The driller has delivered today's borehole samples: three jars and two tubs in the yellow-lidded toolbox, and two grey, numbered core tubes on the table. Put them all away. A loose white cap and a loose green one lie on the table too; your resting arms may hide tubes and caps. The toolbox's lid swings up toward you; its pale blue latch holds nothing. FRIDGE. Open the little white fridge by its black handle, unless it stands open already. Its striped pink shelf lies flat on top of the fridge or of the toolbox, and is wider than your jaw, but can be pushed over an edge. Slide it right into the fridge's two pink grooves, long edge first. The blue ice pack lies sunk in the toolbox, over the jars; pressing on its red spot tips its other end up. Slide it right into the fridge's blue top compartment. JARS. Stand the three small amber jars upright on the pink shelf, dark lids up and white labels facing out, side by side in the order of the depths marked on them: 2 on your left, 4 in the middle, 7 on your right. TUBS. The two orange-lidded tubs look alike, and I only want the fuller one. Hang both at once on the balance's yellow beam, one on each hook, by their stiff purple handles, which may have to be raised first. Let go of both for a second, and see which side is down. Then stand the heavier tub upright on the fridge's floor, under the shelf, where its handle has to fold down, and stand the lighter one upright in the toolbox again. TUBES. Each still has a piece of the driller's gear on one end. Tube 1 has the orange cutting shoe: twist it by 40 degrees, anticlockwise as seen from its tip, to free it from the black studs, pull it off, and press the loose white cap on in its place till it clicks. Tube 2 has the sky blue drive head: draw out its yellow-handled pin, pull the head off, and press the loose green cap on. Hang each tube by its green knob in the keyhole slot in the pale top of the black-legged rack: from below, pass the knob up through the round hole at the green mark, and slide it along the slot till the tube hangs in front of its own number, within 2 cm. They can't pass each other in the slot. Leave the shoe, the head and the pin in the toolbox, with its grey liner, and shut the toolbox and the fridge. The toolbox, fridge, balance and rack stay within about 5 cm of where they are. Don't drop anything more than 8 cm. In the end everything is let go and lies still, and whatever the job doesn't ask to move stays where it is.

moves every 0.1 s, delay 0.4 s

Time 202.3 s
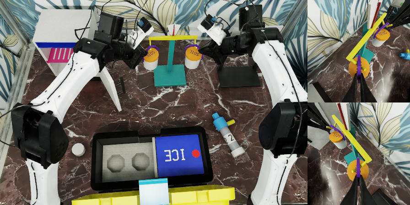C563 R540663386434565538552503586006 L494662384559565547563499422007

L499503498
R501501499500501499540 L499503498498499501540
R501501500499501499540 L499503498498499501540
R501500500500501500537 L500502499499500501537
R501497501501501500512 L500501500500500501511
R501497501501501500506 L500500501500499500506
R501497501
R501497501 L501499502
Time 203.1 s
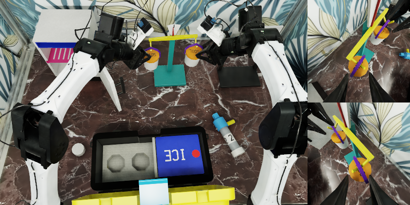C563 R540664386434566537552504586047 L494663383559566546563498422048

R501497501 L500499502
R500497501
R500497501 L501499502
R500496500 L501499502
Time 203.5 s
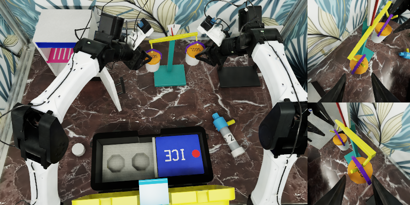C563 R540664386434566537552504586055 L493663383559567546563498423055

R500497500 L501499501
R509489495501502500500 L494491496502499500500
R516480491502503500500 L487483491
R517477477502504498500 L488477479500498498500
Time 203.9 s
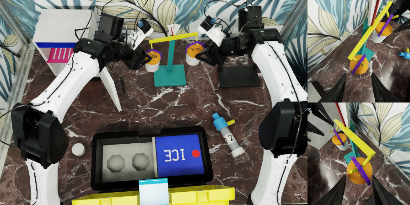C563 R540664386435566537552503585055 L493664383558567546564498423055

R517476466501505496500 L490464470498497496500
R512482468500504496500 L492459472499497495500
R503489468499503495500 L502462470497497493500
R498501464496503494500 L511475467492497493500
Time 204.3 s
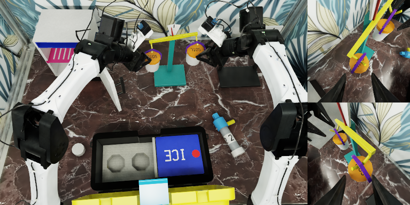C563 R541663384435566538553503585055 L492666382557568545564497423055

R495510458493503493500 L517485461487498492500
R494505468496502494500 L516488466489499493500
R492501468497502494500 L515486464488499493500
R493502465496502493500 L514481463488499492500
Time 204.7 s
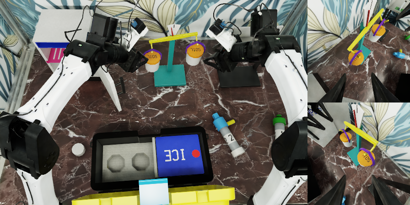C563 R545657373440568542557500582055 L490658376558567546567492427055

R493505458494502492500 L516479459487498491500
R494503467495502494500 L514480464490500492500
R495505465494503494500 L513482463489499492500
R495508462493503493500 L511485462488499491500
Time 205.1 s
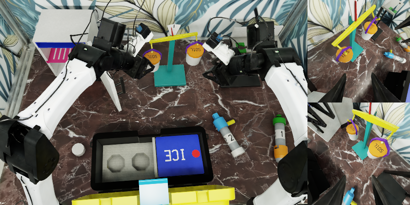C563 R544659362445574539558500581055 L496658368560570539569480430055

R494510454492503492500 L511487457486498491500
R495506464494502493500 L510486463490500492500
R497505464494503493500 L508485464490500491500
R497507462493503493500 L506487462489499491500
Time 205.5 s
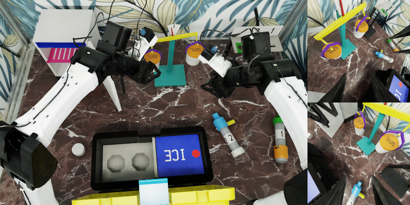C563 R541659351450578538560499580055 L501657360563570533569468435055

R495511454491503492500 L506489458488499490500
R497508463493503493500 L507486466492500491500
R498507464493504492500 L505486466492500490500
R499509462492504492500 L503488465491499489500
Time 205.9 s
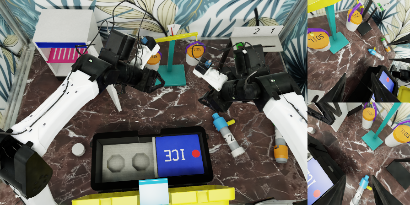C563 R539660339456582535560498580055 L503658350566571525569457442055

R497511454491504491500 L501492459489499489500
R500509463493504492500 L503489467492500490500
R500508463493505492500 L503488467492500489500
R500509462493505491500 L501491465492500489500
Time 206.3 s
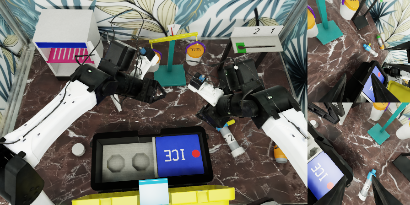C563 R536661327461586532561498579055 L504659340569570518568446450055

R498511454492505490500 L499496458489500489500
R502508464493505491500 L500492466492500490500
R505518470494506492500 L501491467491500488500
R505528475494506492500 L499492466489499487500
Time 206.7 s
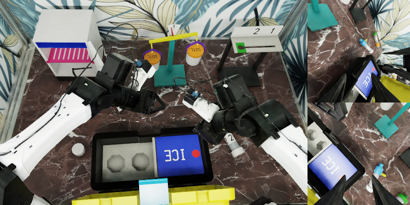C563 R534663315467590528562498579055 L504662330573567512565437459055

R503530477495504493500 L499493467489500488500
R501517488498503496500 L498490471487499486500
R500505499501503498500 L498487475485499484500
R500499503 L495487477482498483500
